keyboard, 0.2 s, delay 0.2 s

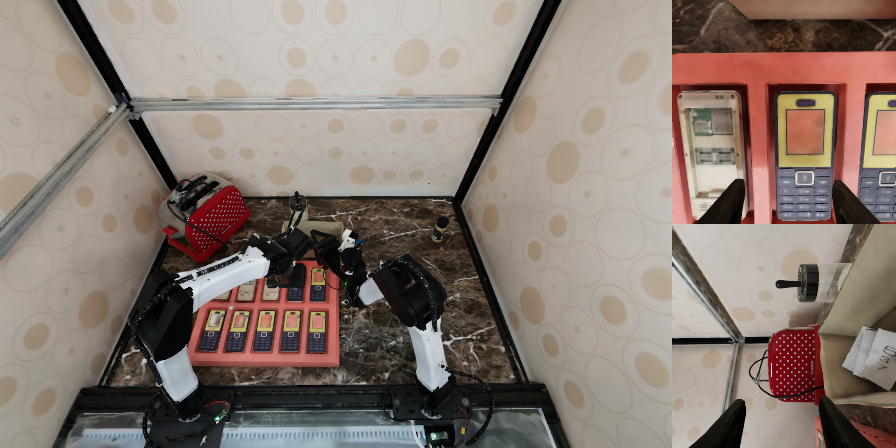R -63 746 564, -62 0 78, 0 100 0, 56. L -136 797 440, 1 96 28, 100 -1 -1, 61. Camera 885, 0 77 64, 100 0 0

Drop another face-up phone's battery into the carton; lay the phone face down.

L> d3 f2
